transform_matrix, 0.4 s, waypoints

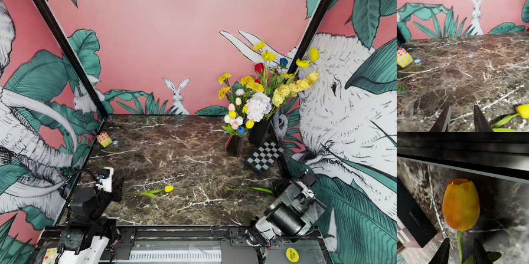R 217 -453 28, 49 9 -87, -87 -2 -49, 28. L 195 273 180, 92 -17 -35, -18 -98 0, 28. Camera -118 -53 882, 63 -2 -77, 0 -100 2
right matrix: 0.064 -0.871 0.487 0.217 -0.996 -0.022 0.091 -0.453 -0.068 -0.491 -0.869 0.028; gripper: 0.028
left matrix: 0.348 -0.178 0.921 0.195 -0.059 -0.984 -0.168 0.273 0.936 0.004 -0.353 0.180; gripper: 0.028

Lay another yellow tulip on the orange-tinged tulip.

right matrix: 0.071 -0.867 0.492 0.208 -0.995 -0.029 0.093 -0.454 -0.066 -0.497 -0.865 0.045
left matrix: 0.348 -0.178 0.920 0.195 -0.059 -0.984 -0.168 0.273 0.936 0.004 -0.353 0.180
